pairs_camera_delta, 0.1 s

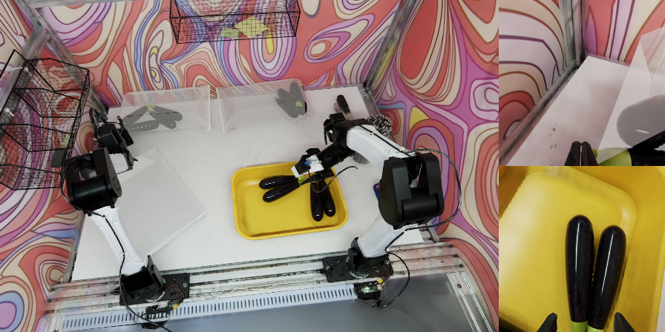R 166 33 862, -62 51 59, -43 -86 29, 43. L -521 -129 1026, -48 -50 72, 85 -45 26, 0. Camera 865, -3 -50 -86

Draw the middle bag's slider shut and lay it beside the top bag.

R: position x=+0 y=+0 z=+0 grip=+1 | L: position x=+4 y=+0 z=+4 rotation rx=+0.0 ry=+0.4 rz=-0.5
